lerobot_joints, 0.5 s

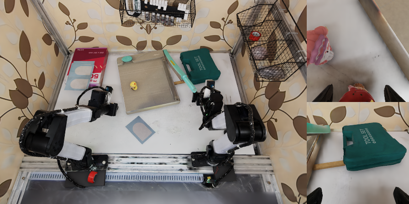R joints -1 87 10 59 -2 1, 348 -299 98, 95 3 -30, 1 -100 -4, 93. L joints -18 83 28 -1 0 0, 302 209 34, 55 -17 -82, -29 -96 1, 64. Camera -185 -30 919, 50 0 -87, -3 -100 -2
{"right_j1.pos": -1.0, "right_j2.pos": 86.7, "right_j3.pos": 10.4, "right_j4.pos": 58.5, "right_j5.pos": -1.9, "right_j6.pos": 0.6, "right_grip.pos": 100, "left_j1.pos": -17.8, "left_j2.pos": 83.4, "left_j3.pos": 28.0, "left_j4.pos": -0.8, "left_j5.pos": -0.2, "left_j6.pos": 0.0, "left_grip.pos": 69}

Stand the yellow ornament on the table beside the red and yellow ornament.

{"right_j1.pos": -1.0, "right_j2.pos": 86.7, "right_j3.pos": 10.4, "right_j4.pos": 58.5, "right_j5.pos": -1.9, "right_j6.pos": 0.6, "right_grip.pos": 100, "left_j1.pos": -17.9, "left_j2.pos": 73.8, "left_j3.pos": 30.3, "left_j4.pos": -13.4, "left_j5.pos": -0.3, "left_j6.pos": 0.0, "left_grip.pos": 71}
